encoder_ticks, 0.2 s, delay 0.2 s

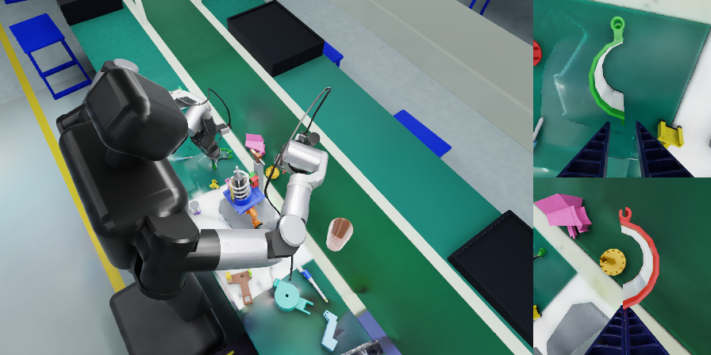R joints -66 -27 46 -67 -71 67 -87, 481 17 164, 18 50 -85, 64 -71 -28, 3. L joints -32 67 -53 -117 51 73 21, 292 265 76, 14 3 -99, 18 -98 0, 27. Camera 26 -536 1228, 29 45 -84, 83 -55 0
1299,1741,2570,1283,1235,2813,1054,3,1681,2807,1451,718,2624,2878,2286,27

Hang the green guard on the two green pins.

1299,1741,2570,1283,1235,2813,1054,0,1686,2794,1443,738,2613,2867,2291,24
